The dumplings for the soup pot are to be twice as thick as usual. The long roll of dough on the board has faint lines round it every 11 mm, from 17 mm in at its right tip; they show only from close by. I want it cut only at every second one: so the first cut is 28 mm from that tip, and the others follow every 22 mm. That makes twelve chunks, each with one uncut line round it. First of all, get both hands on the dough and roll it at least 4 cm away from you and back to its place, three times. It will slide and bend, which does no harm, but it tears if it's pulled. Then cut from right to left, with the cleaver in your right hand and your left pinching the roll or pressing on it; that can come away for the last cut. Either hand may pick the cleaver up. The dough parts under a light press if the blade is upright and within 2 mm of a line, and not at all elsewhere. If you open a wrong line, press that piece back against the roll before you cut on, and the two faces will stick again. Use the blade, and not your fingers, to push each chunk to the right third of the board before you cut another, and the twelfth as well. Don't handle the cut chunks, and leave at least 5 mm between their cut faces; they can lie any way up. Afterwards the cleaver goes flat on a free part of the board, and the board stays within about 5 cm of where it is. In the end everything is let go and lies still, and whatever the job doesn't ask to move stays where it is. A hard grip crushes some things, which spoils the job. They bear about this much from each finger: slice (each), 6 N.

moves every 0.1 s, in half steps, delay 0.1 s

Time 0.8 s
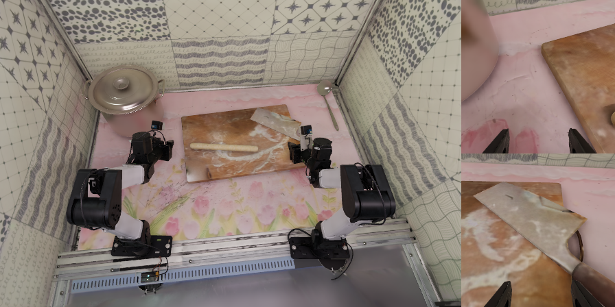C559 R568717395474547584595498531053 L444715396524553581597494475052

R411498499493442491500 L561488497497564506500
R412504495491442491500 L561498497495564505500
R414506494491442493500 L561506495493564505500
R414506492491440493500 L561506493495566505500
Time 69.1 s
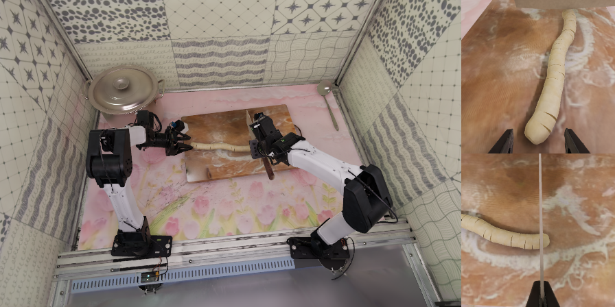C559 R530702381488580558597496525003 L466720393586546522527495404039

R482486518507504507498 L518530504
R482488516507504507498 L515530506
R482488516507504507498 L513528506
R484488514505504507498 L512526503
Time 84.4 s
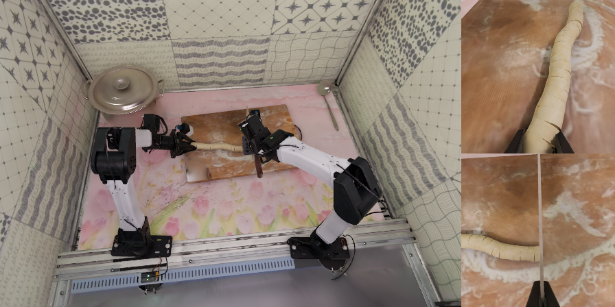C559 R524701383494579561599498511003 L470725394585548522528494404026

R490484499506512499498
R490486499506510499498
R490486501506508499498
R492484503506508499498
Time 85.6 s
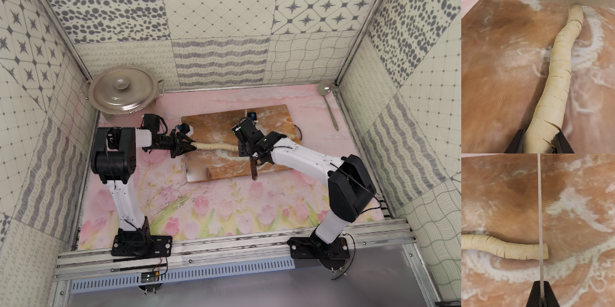C559 R522702383497578562600498507003 L470725394585548522528494404026

R500488500
R504492499
R506496499
R506496499
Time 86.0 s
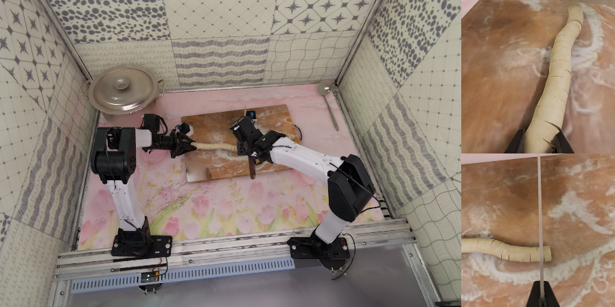C559 R521701383497578563600498507003 L470725394585548522528494404026

R502496500
hold
hold
hold
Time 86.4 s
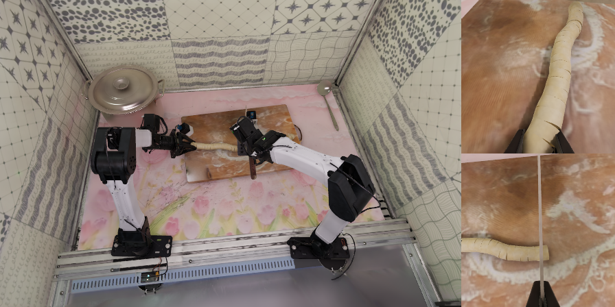C559 R521701383498578563600497507003 L470725394585548522528494404026

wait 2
R498500500
R496502500
R496502500
R494500499
R492502501
R492500501
R492506501
R494514501
R494520499
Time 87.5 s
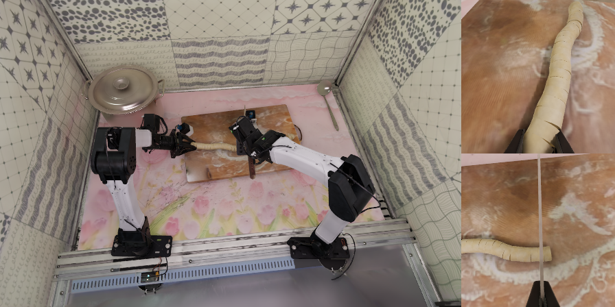C559 R521700383497577564600498507003 L470725394585548522528494404026

R496524500
R496526500
R498528500
R498528500
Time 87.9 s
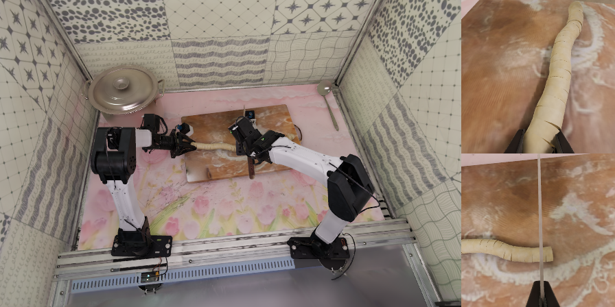C559 R520700383497577564600498507003 L470725394585548522528494404026

R500530498
R502530496
R502528496
R503528494
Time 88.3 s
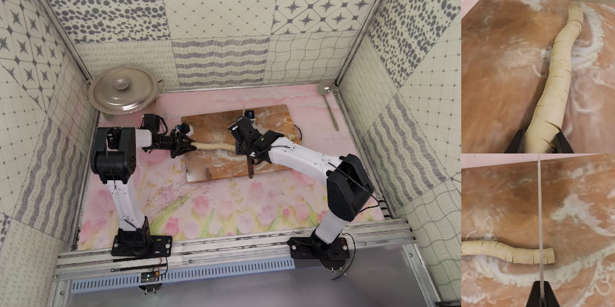C559 R520701384497577564600499507003 L470725394585548522528494404026

R503528494
R503524494
R500516496
R500504500
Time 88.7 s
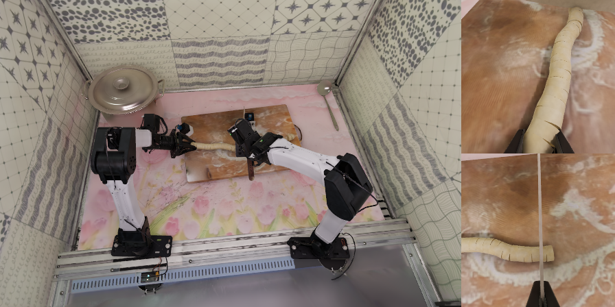C559 R520704383498577563600498507003 L470725394585548522528494404026

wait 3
R498506500
R498508500
R498512500
R498514498
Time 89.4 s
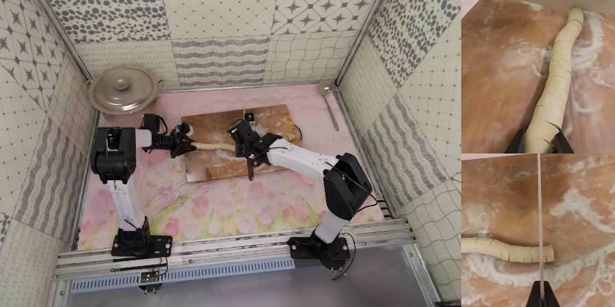C559 R520704383498577564600498506003 L470725394585548522528494404026

R500516498
R500518498
R502522498
R502526496
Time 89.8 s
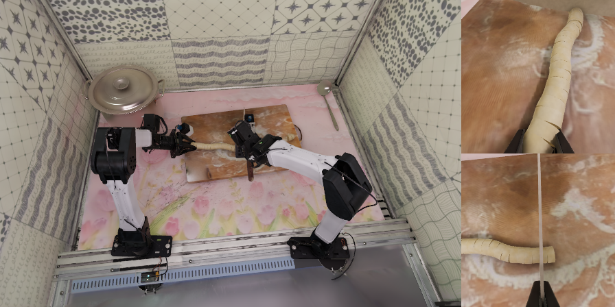C559 R520705383498576565600498506003 L470725394585548522528494404026

R502526496
R502524496
R502522496
R503520494
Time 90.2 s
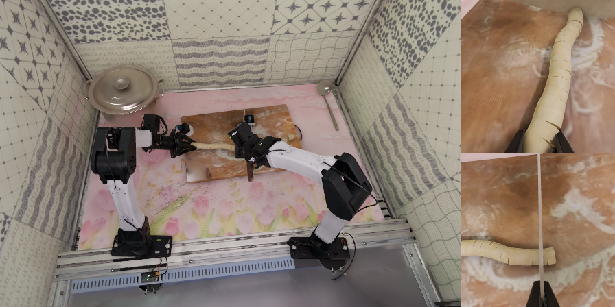C559 R520706384498575566600498506003 L470725394585548522528494404026

R503520494
R503518494
R503518494
R501516492
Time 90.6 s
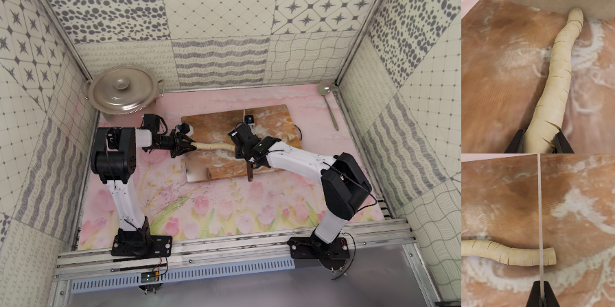C559 R520707384498575566600498506003 L470725394585548522528494404026

R501514492
R501512492
R501510492
R501508492
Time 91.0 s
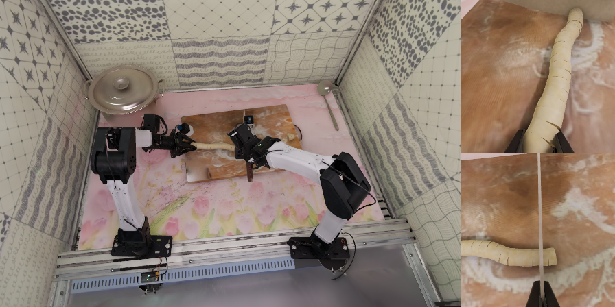C559 R520707384498575566600498506003 L470725394585548522528494404026

R501508490
R501506492
R503504492
R503504492
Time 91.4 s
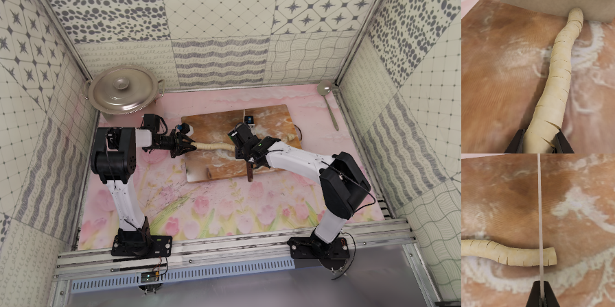C559 R520708384497576565600498506003 L470725394585548522528494404026

R505504495
R503502494
R502500496
hold
hold
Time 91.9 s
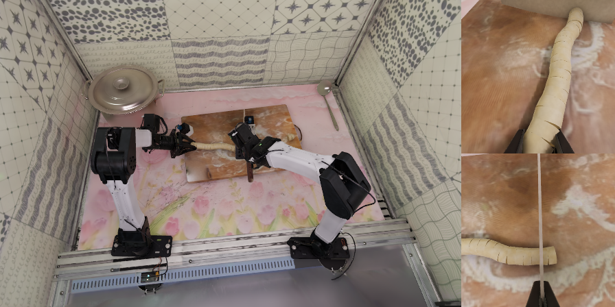C559 R520708384497577564600499506003 L470725394585548522528494404026

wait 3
R506496499502508498498
R508494499502516498498
R533494494502528498498
R560492491502538498498
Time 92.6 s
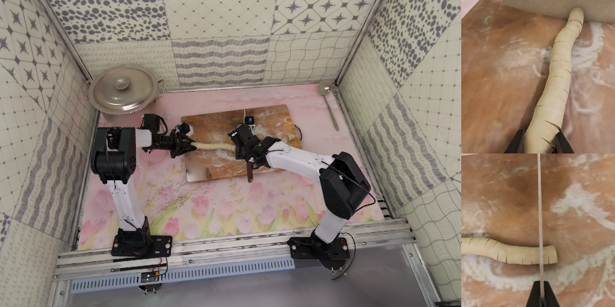C559 R520708383499577564600499502003 L470725394585548522528494404026

R584492488502534496498
R605494481503528494498
R616492478503522492498
R619492482503514490498
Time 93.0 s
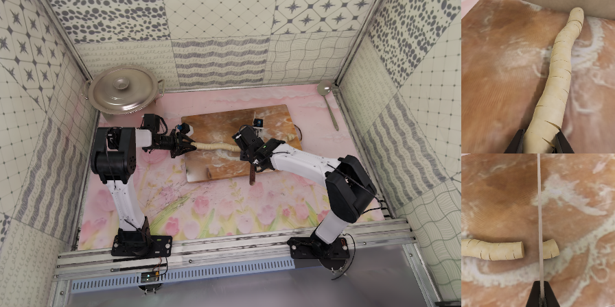C559 R530708379504578563599503490003 L470725394585548522528494404026

R615490486503504490498
R612490488505498489498
R610490491505488489498
R607490495507480489498
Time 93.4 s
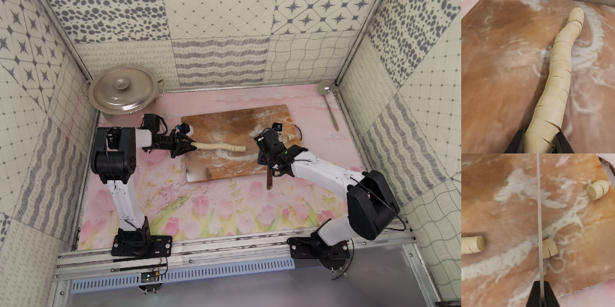C559 R545708376502578562600504492003 L470725394585548522528494404026

R595490499507478489498
R586490504508470487498
R571490509508462487498
R555492511508468487498
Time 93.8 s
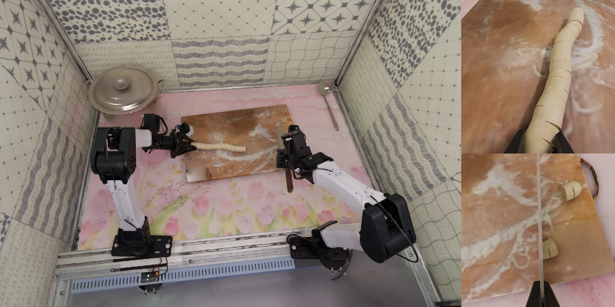C559 R558708374493579561600505505003 L470725394585548522528494404026

R549492512508474487498
R542492515508478487498
R542492515509484489498
R542492515509490489498
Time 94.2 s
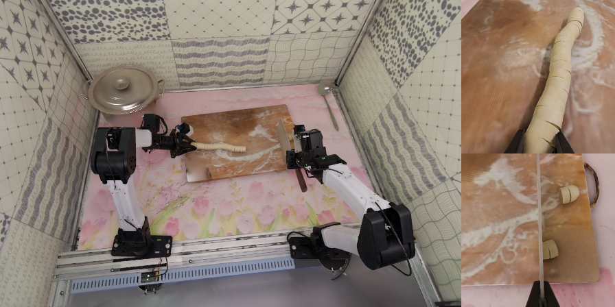C559 R563708374485579560598505519003 L470725394585548522528494404026

R537492513509496489498
R540492515510500487498
R542490515510502487498
R546492516510506487498
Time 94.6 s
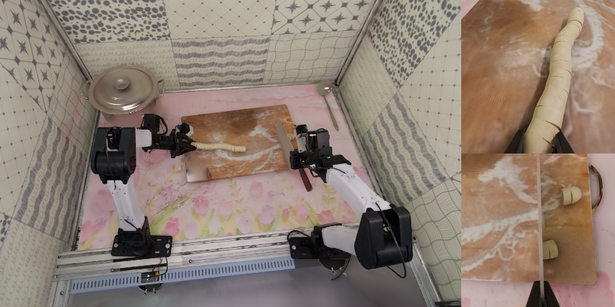C559 R564709374480578559597507524003 L470725394585548522528494404026

R550490518510508485498
R546490518510508485498
R544490517510508485498
R540490517510508483498
